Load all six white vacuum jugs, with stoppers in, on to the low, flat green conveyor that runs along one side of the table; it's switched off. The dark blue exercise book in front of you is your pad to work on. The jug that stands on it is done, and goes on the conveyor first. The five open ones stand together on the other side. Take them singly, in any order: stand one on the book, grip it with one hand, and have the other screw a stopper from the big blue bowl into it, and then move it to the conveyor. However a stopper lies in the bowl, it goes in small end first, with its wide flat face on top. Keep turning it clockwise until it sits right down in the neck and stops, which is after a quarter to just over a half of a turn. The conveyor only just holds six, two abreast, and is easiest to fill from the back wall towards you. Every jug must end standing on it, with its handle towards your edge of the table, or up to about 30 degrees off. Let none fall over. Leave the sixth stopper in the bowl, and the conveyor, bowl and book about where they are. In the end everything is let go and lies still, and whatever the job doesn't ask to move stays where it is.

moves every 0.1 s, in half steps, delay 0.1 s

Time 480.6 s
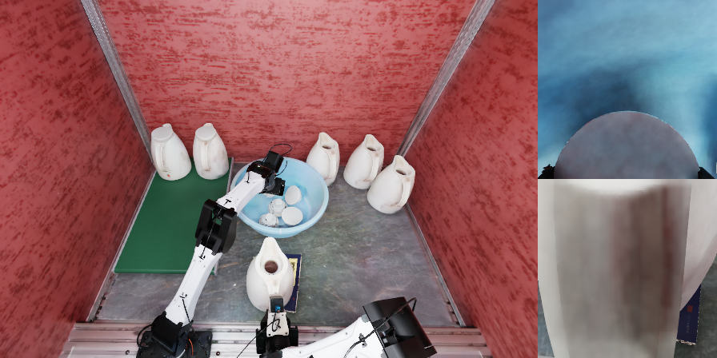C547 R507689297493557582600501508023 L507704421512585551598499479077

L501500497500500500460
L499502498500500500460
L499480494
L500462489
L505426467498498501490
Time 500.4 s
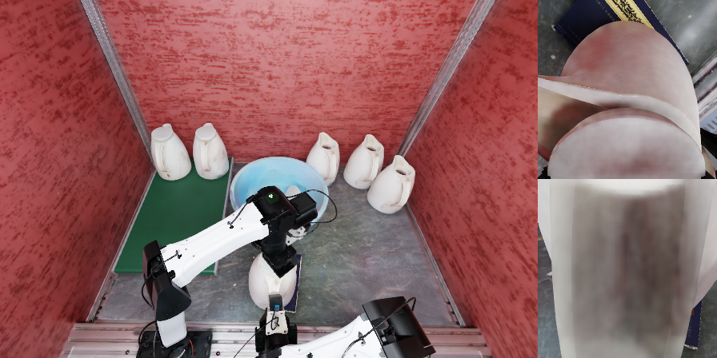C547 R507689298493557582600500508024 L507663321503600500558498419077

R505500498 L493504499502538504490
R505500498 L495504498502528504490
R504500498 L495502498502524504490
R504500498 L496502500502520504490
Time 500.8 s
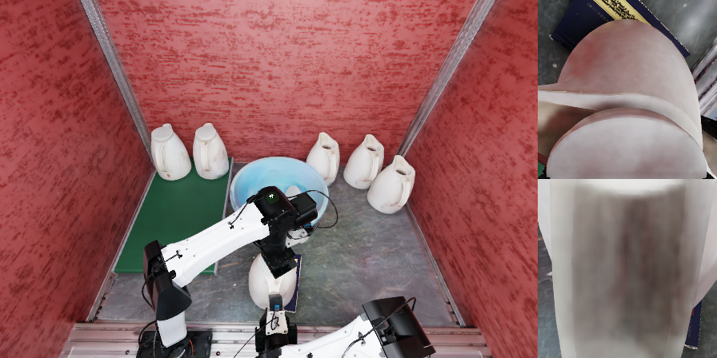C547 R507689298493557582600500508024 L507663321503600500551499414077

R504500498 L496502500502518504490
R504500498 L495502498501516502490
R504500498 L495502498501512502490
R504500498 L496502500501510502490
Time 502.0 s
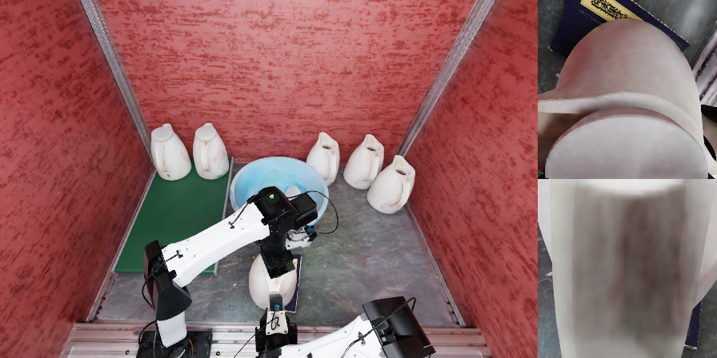C547 R507689298494557582600500507024 L507663321502600500532499405077

L497500499501558502490
L495500498502540504490
L492498497500526504490
L494498496499510503490
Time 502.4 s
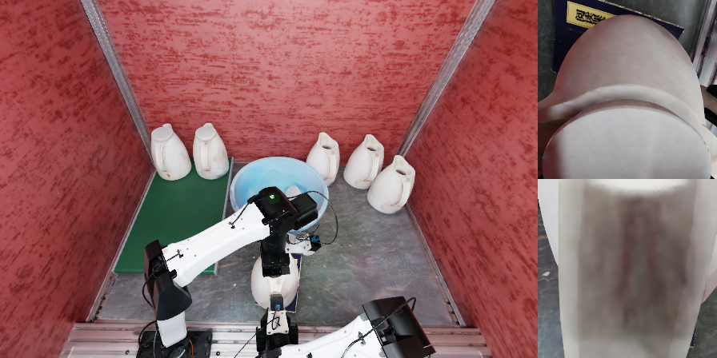C547 R508689298494557582600500507024 L508664321502600501509500400076

L494498496
L494498496
L494498496
L494498496
L494498496
L494498496
L494498496
L494498496
L494498496
L494498496499522503490
L494498496499544503490
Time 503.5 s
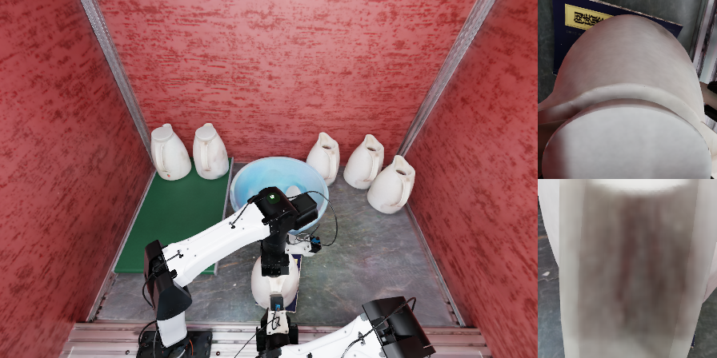C547 R508689298494557582600500507024 L508664321503600501507500400076

L494498496500564504490
L487498495501578506490
L482498495501562508490
L483500492499536507490
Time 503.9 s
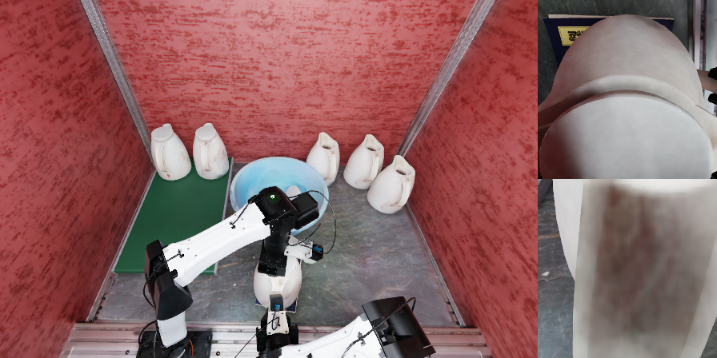C547 R508690298494557582600499508024 L509663322503600502475503403074

L489500490495514504484
R496498500498502505490 L494500487494498501485
R495500502499502507490 L504502479489488496494
R492500506498504510490 L510504478488480492500
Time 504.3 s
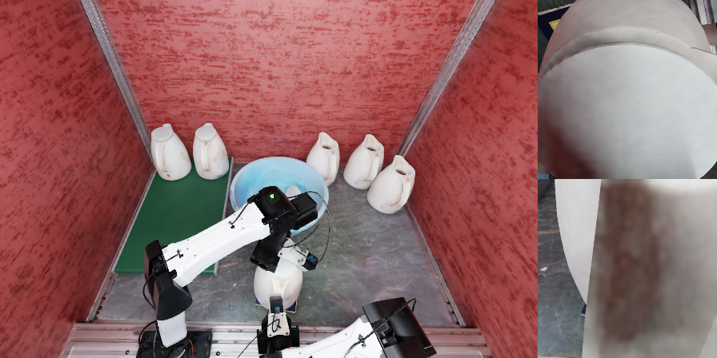C547 R508690297494557582600497509023 L505663323497600506460504408059

R492500506498504510490 L510504478488480492500
R493500503499504507490 L510502478488480492500
R494498501499502507490 L510502478488480492500
R494498501499502507490 L511502480488480492500
R494498501499502507490 L511502480488480492500
R494498501499502507490 L510502478488480492500
R494498501499502507490 L509502481488482492500
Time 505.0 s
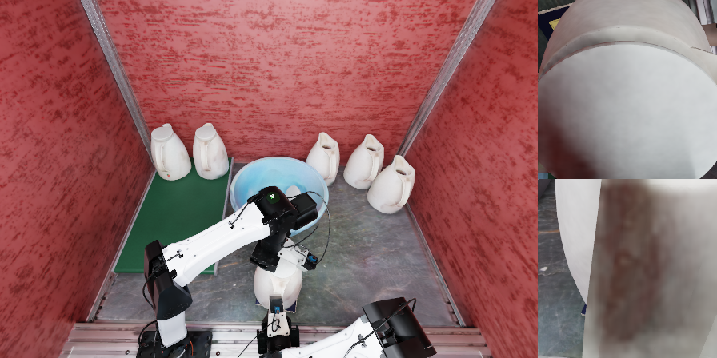C547 R508690297494557582600497509023 L505663323497600505462504408059

R494498501499502507490 L509502481488484492500
R494500501499502507490 L509502481488484492500
R494498501499502507490 L512498482490484491531
R496498500498502505490 L515494485490486491531
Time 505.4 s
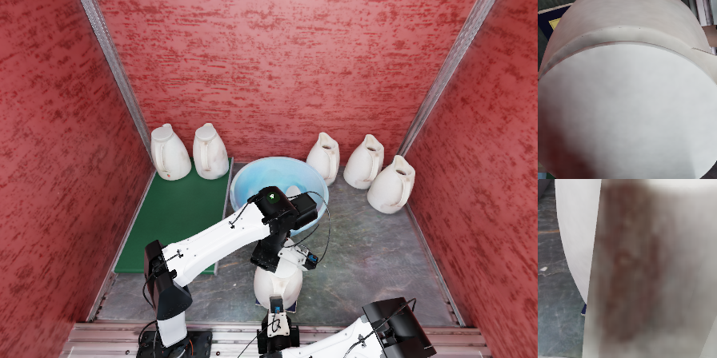C547 R508690297494557582600497509023 L506663322498600503462502407072

R496500500 L524482494497486488517
R495500498 L528472505502484486500
R495500498 L535466504506484484500
R495500498 L535460500508484483500
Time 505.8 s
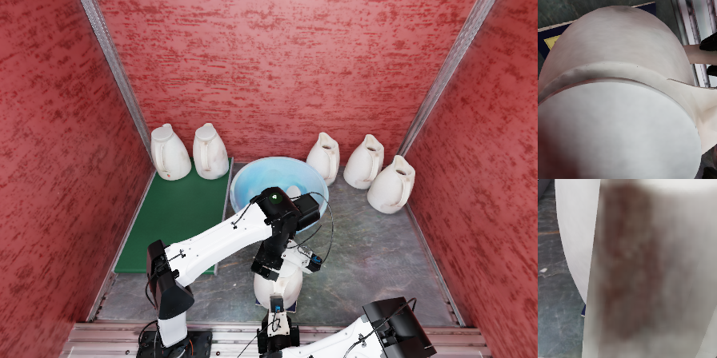C547 R508689297494557582600497509023 L510663320502600500462501408089

R495500498 L525464502509484485500
R493500499 L518470505508482488500
R493500499 L509478509505466491500
R493500499 L507478510503450492500
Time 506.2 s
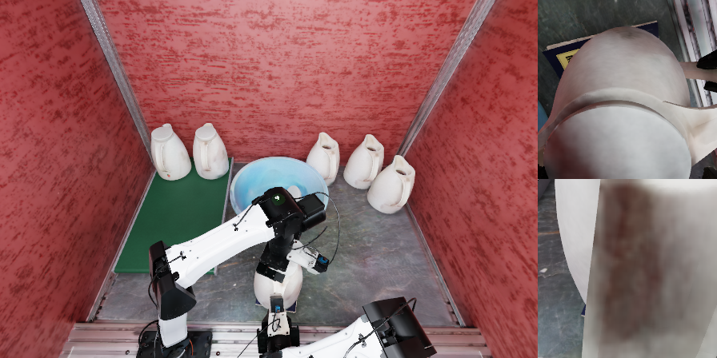C547 R508689297494557582600497509023 L512661319506600501463503407089

R493500499 L505478511500414491500
R495500498 L505480511498384490500
R493500499 L501480513495362489500
R493500499 L501480513495352489500
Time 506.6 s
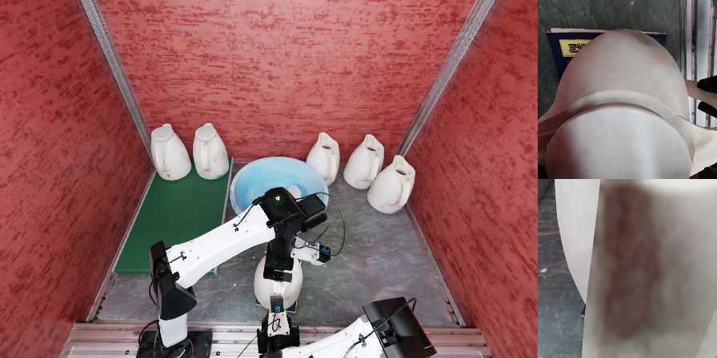C547 R508689297494557582600497509023 L513661319507600501501501400089

R493500499 L501480513495346489500
R493500499 L500480515495342489500
R493500499 L500480515496342491500
R493500499 L500480515496342491500
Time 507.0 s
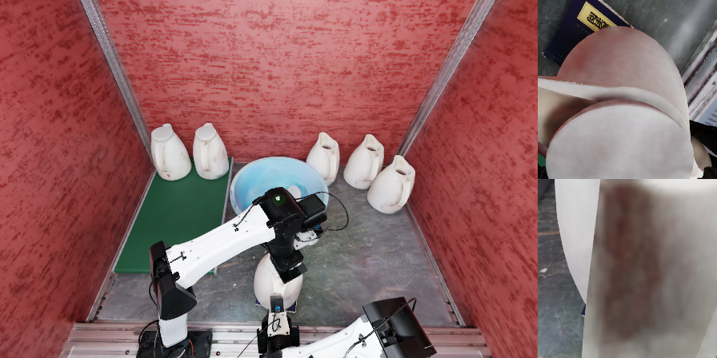C547 R508689297494557582600497509023 L513661319507600501562497422089

R493500499 L500480515498364490500
R493500499 L500480515500386491500
R493500499 L498480516504420494500
R493500499 L499480518506446495500
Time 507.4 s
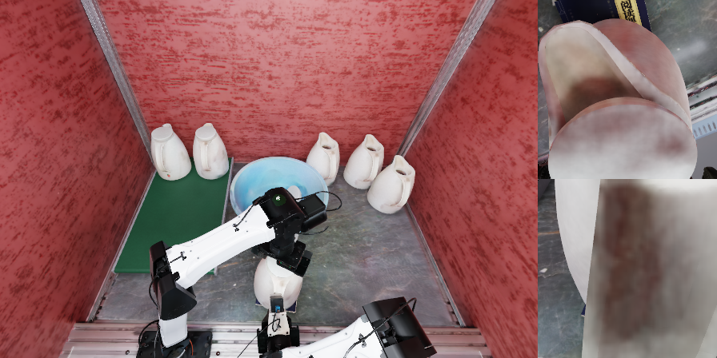C547 R508689297494557582600497509023 L513661318507600501592494462089

R493500499 L499480518506464495500
R493500499 L499480518508474494500
R493500499 L499480518509478496500
R493500499 L497480519509480496500
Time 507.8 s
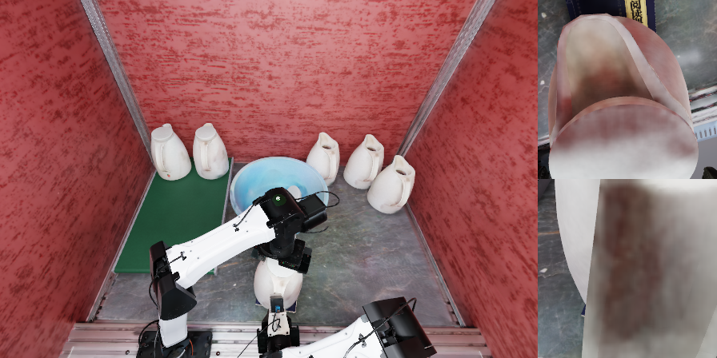C547 R508689297494557582600497509023 L513661318507600500595493470089

R493500499 L497482519509482496500
R493500499 L495486513508488499500
R493500499 L495492509506492499500
R493500499 L496492506
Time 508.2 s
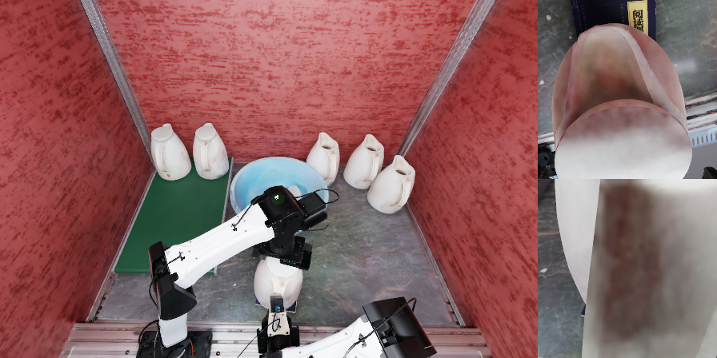C547 R508689297494557582600497509023 L513659320508600504597493476089

R493500499 L497494503
R493500499 L498494501
R493500499 L499494498
R493500499 L499494498
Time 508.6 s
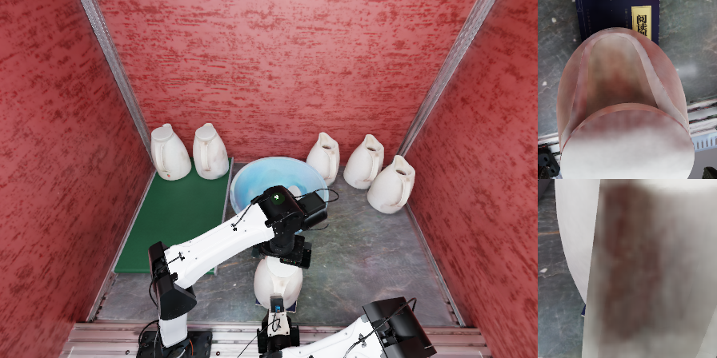C547 R508689297494557582600497509023 L513659320507600505597494477089

R493500499 L499494498
R493500499 L499496498
R493500499
R493500499
R493500499
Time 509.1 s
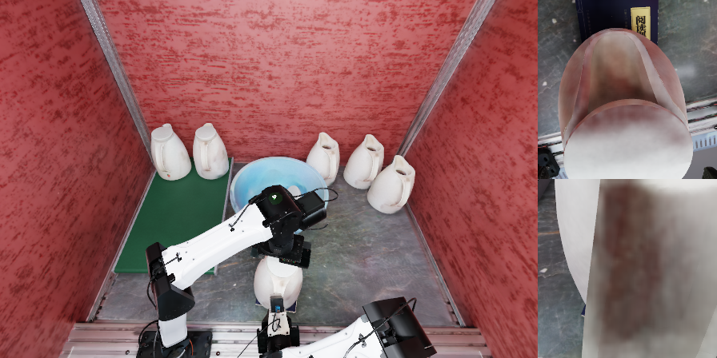C547 R508689297494557582600497509023 L513658320508599506597493477089

R493500499
R493500499
R493500499
R493500499
R493500499
R493500499 L503506501
R495500498 L503508501498500501500
R495500498 L504514500497502503500
R493500499 L506520499496502506500
R493500499 L506520499496502506500
R493500499 L507524501494502507500
R493500499 L507530501493500510500
R493500499 L507530501493500510500
R493500499 L506530499493502510500
R493500499 L504524500494500507500
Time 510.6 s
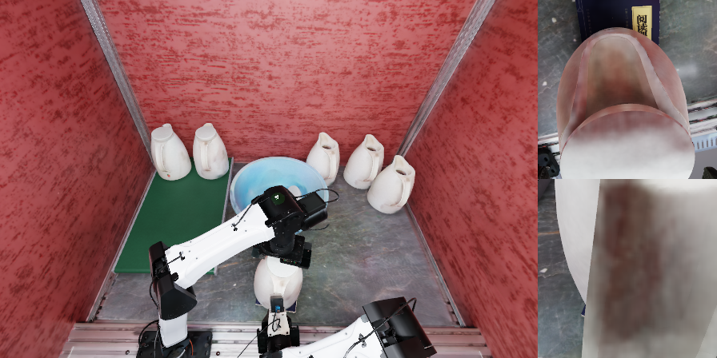C547 R508689297494557582600497509023 L513659320507600505597494477089

R493500499 L504520500494500507500
R493500499 L504520500496500506500
R493500499 L504520498496500506500
R493500499 L504520498496500506500
R493500499 L502518499496500506500
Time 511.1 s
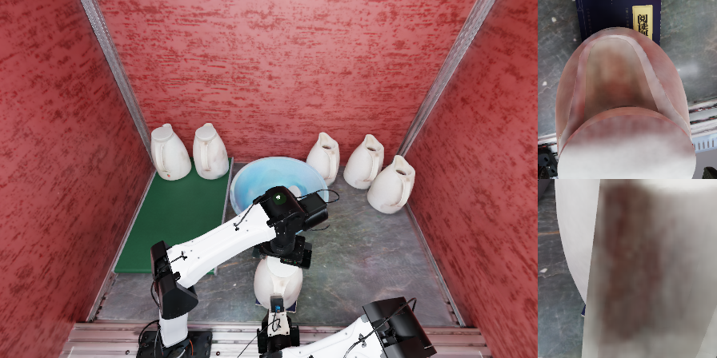C547 R508689297494557582600497509023 L513660321506600504597495477089

R493500499 L502514499497500503468
R493500499 L502506499498500501468
R495500498 L500500500500500500481
R495500498 L500500500500500500482
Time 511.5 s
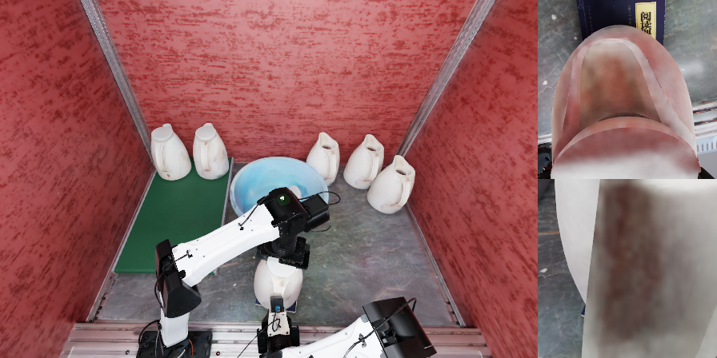C547 R508689297494557582600497509023 L513662321504600503597497477077

R495500498 L499500498498500501482
R495500498 L500504500
R496498500 L499508498
R496498500 L501508497499510503490
R495498498 L502508499499520503490
R496500500 L500508500499530503490
R495500498 L500506500499536503490
R495500498 L501506497499530503490
R497500497 L501506497499528503490
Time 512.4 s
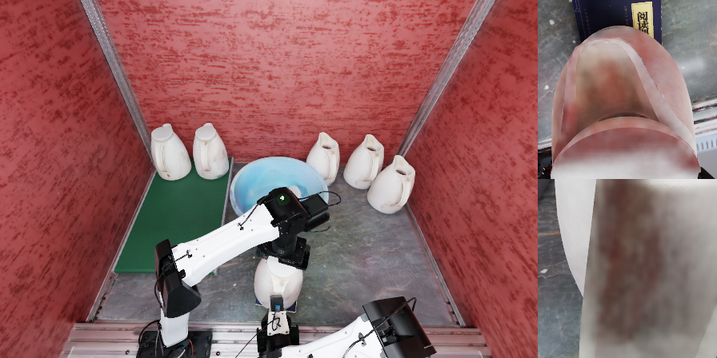C547 R508690298495558581600499507024 L514662321505600503596497471077

L501506497499524503490
L501506497499524503490
L501506497499524503490
L499506498499522503490
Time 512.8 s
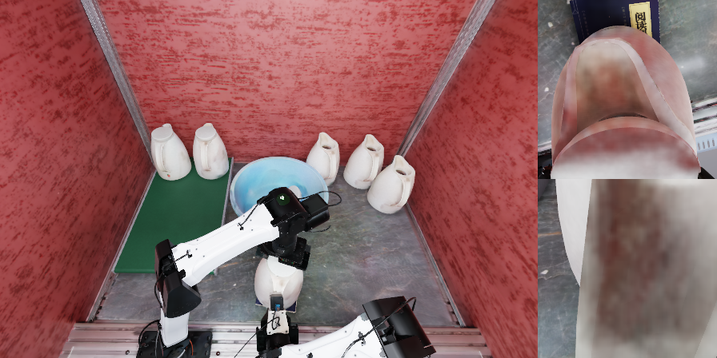C547 R508690298495558581600499507024 L514662321505600503595496470077

L499506498499522503490
L499506498499520503490
L499506498499518503490
R503498497 L499506498499516503490
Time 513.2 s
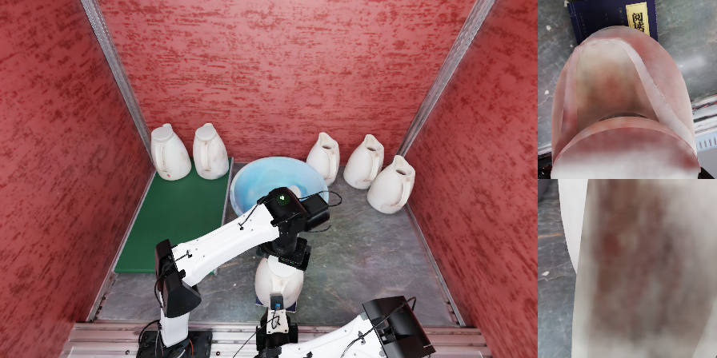C547 R507690298495558581600500506024 L514662321505600503594496467077

R505498496 L498506496499514503490
R505498496 L497506497499512503490
R505498496 L497506497499512503490
R505498496 L497506497500522504490
R505498496 L497506497500530504490
R505498496 L497506497500538504490
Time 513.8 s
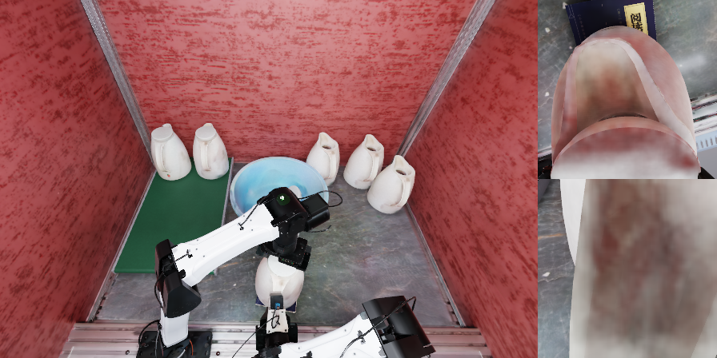C547 R507690299494558581600501506024 L514662321506600504593496464077

R506498495 L497506497500544504490
R508498494502496495490 L494506496501538506490
R509500491502496495490 L491506495499534507490
R509500491502498495490 L489506496499528507490
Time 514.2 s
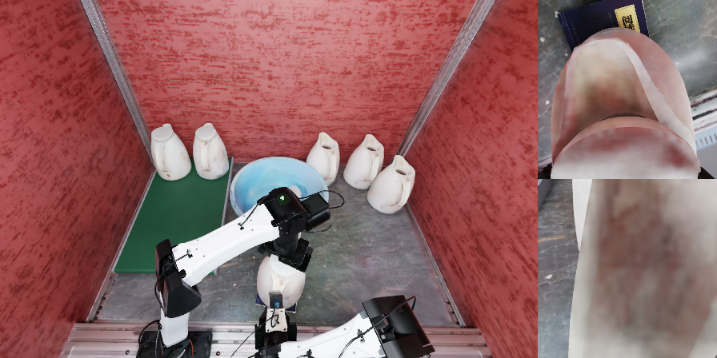C547 R507690299494558581600502506025 L515662321507600503590495457077

R511500491502498495490 L488506497500526509490
R512500492502498495490 L487506495500524509490
R511500491502498495490 L485506496500522509490
R511500491502498495490 L485506496500520509490
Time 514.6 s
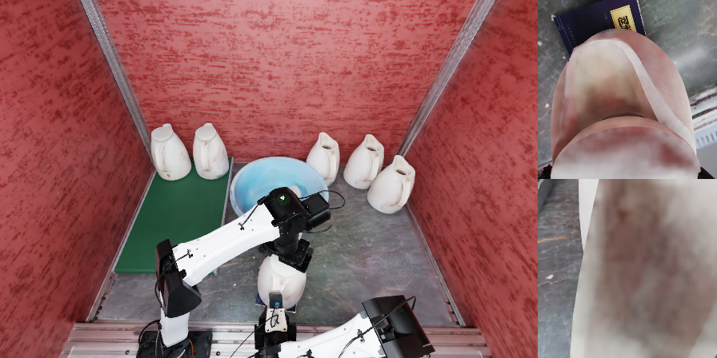C547 R506690299494558582600502507025 L516662321508600503589494455077

R512500492502498495490 L485506496500520509490
R512500492502498495490 L485506496500520509490
R512500492502498495490 L485506496500520509490
R512500492502498495490 L485506496500520509490
R511500491502498495490 L485504496500520509490
R512500492502498495490 L485504496500520509490
R506500495501500497490 L493502499500514504490
R502500499500500500490 L500500500500508500490
L500500500500508500514
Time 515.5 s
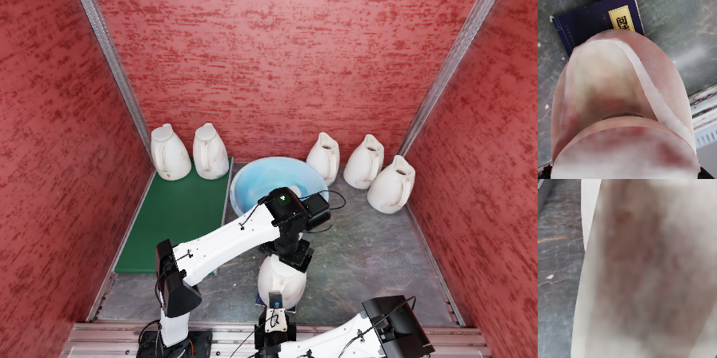C547 R506690299494558582600502507025 L516662321508600503589494454077

L500500500500508500514
L500500500500504500511
L504492505502492495500
L510486507505486491500
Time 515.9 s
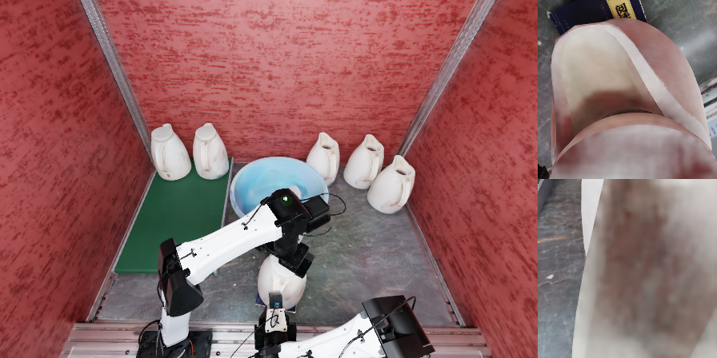C547 R506690299494557582600502507025 L514664320504600500584497446089

L510488509505486491500
R502498495500500500540 L510488509505488491500
R502496490500500500540 L513488510505490491500
R506494493502498495536 L513488510507492490500
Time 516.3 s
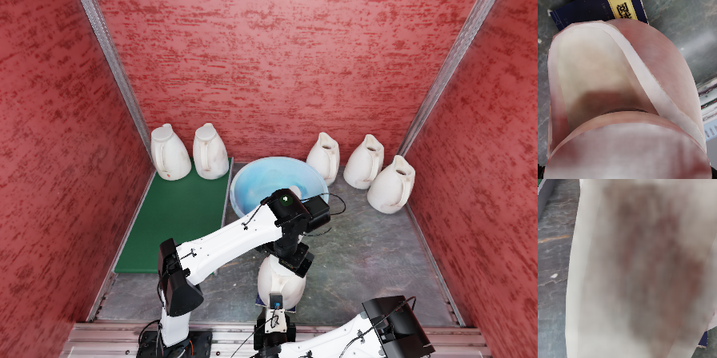C547 R503691296488560579599513504062 L514664320504600500586497448089

R525484511509496476506 L513488510507494490500
R535468504514494468500 L513488510507498490500
R539456489515492465500 L513488510507500490500
R554442474514486463500 L513478510510500487500
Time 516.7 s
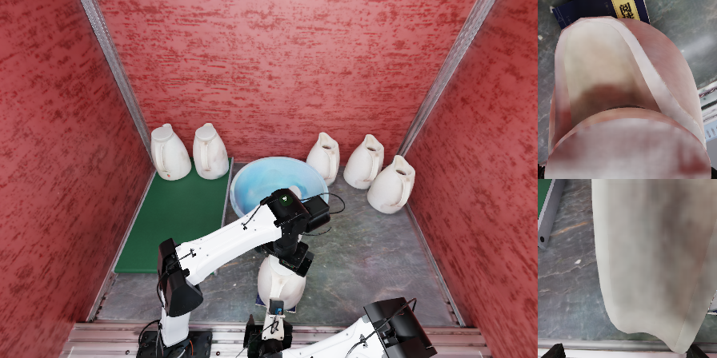C547 R500690292484563576597522502067 L514663320504600500587497451089

R571438464513480459500 L513466510511500484500
R582436468512480458500 L513460510512500482500
R595428477510478463500 L512446508514502476500
R603424485509476465500 L511438504517502475500
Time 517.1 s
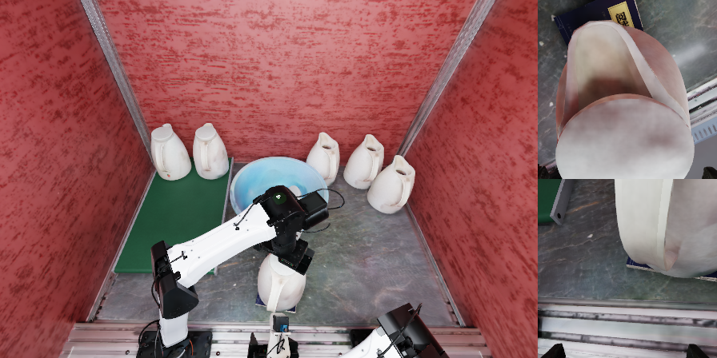C547 R504685279477566571597523509067 L514658320511599504587493451089

R609430493509474465500 L513434505518500472500
R622442518507476462500 L507456490524498474500
R629452543507476457500 L502480475527494477500
R619462556509480457500 L499502472523494483500
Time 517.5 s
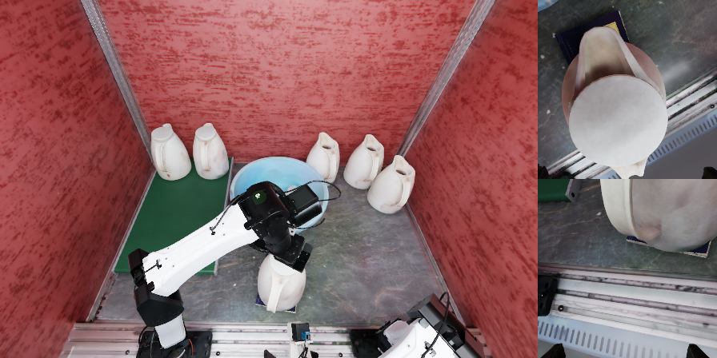C547 R514676273467573560594529516067 L512649317523596513585487450089

R611468578512482453500 L501518473525490482500
R605478593513484450500 L504530479529486481500
R605486609514484448500 L500538476530484480500
R603488614515486450500 L505534472532486475500
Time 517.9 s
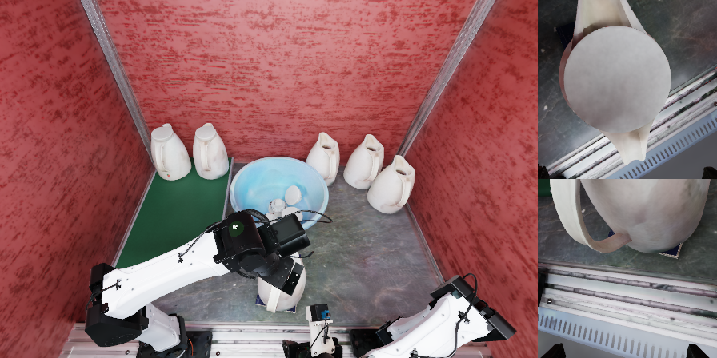C547 R524672280469579553595528514067 L507653307527593524586488450089

R600490611513486450500 L509530476533484470500
R597496606513486450500 L510532478533482470500
R599500600513486450500 L515534480532482468479
R602504597511486451500 L520536480531482466479
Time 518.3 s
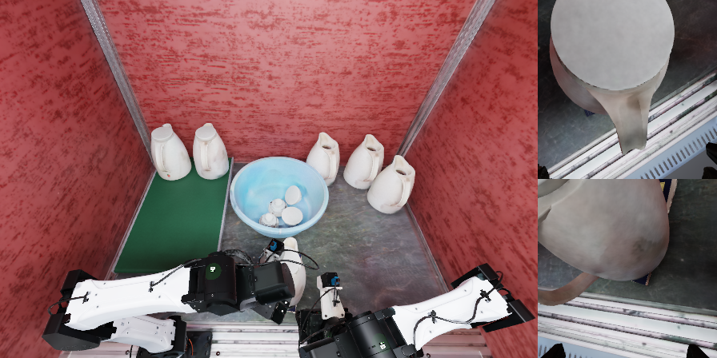C547 R532670294473582551596525510067 L504659299536586537585485450080

R604506592511486451500 L521536484529482467488
R606508586509486452500 L523524492525482472500
R608510581507486451500 L522514501520484476500
R609512574505488452500 L522508505516486477500
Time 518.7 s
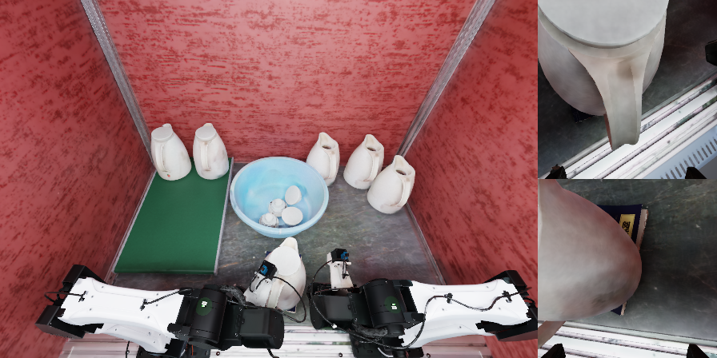C547 R540669308478583551597523504067 L504665294543577547585482451068

R611514569505488452500 L517506508512490484500
R613516562503486453500 L515502509510492489500
R612516555501486453500 L513500510508494492500
R610514552500488456500 L512504508506496495500
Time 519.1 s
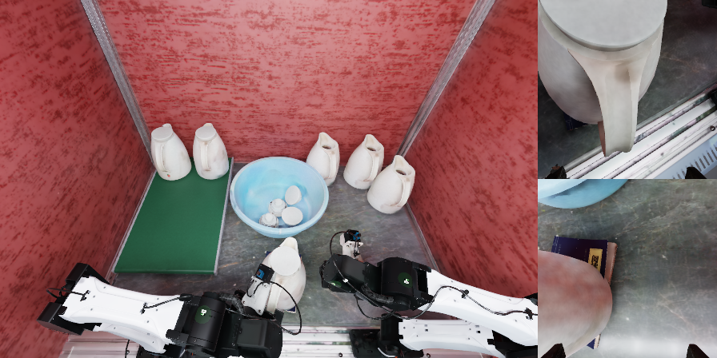C547 R552668321484583553598520498067 L505665295546573550586478454068

R608516546498488455500 L511506506507498497500
R603518540496486456500 L511506506505498498500
R601520536494486457500 L509506505
R599518535495486459500 L506504504
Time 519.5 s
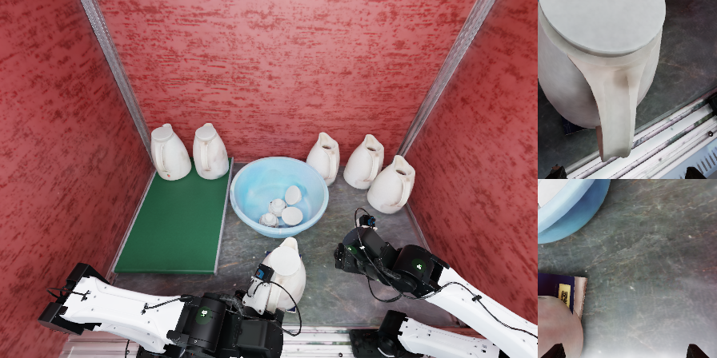C547 R563667332492582557598516492067 L506665295547572552586477454068

R595518532493486459500 L503506501
R590518535492486462500 L503506501
R586520536488486464500 L500504500
R582522536487486466500
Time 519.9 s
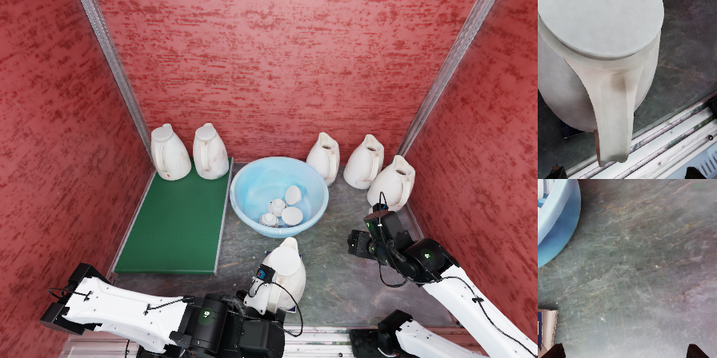C547 R576665342499580560599511487067 L507665295546571553586478454068

R577522536486484469500
R575518537487484471500
R572514538488484473500
R571510541488484477500
